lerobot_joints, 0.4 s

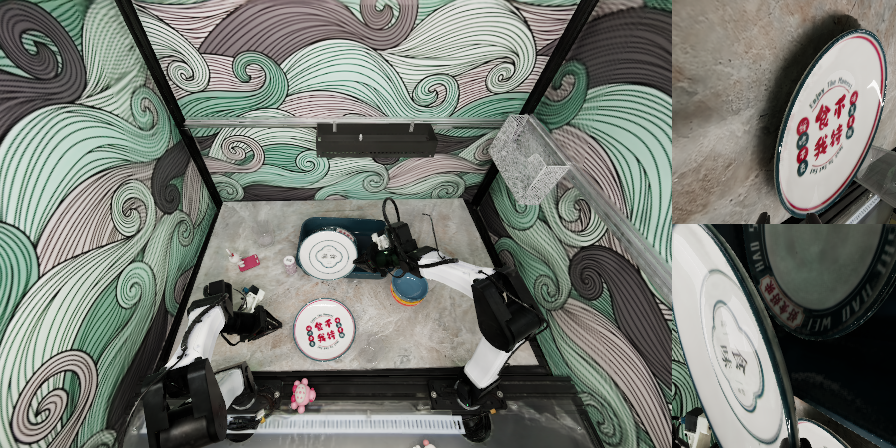R joints 26 102 63 -7 -35 59, 355 -15 122, 25 77 -58, -17 -56 -81, 4. L joints 17 64 30 -58 43 3, 163 230 77, 17 -68 -71, 17 -69 70, 19. Camera -125 53 884, 65 0 -76, 0 -100 0
{"right_j1.pos": 26.4, "right_j2.pos": 102.1, "right_j3.pos": 62.9, "right_j4.pos": -6.9, "right_j5.pos": -35.4, "right_j6.pos": 59.2, "right_grip.pos": 4, "left_j1.pos": 17.4, "left_j2.pos": 64.4, "left_j3.pos": 30.2, "left_j4.pos": -57.9, "left_j5.pos": 43.4, "left_j6.pos": 3.3, "left_grip.pos": 21}

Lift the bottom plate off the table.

{"right_j1.pos": 22.4, "right_j2.pos": 112.9, "right_j3.pos": 80.7, "right_j4.pos": -20.3, "right_j5.pos": -39.0, "right_j6.pos": 53.1, "right_grip.pos": 0, "left_j1.pos": 17.5, "left_j2.pos": 64.0, "left_j3.pos": 29.6, "left_j4.pos": -58.2, "left_j5.pos": 43.6, "left_j6.pos": 3.1, "left_grip.pos": 22}
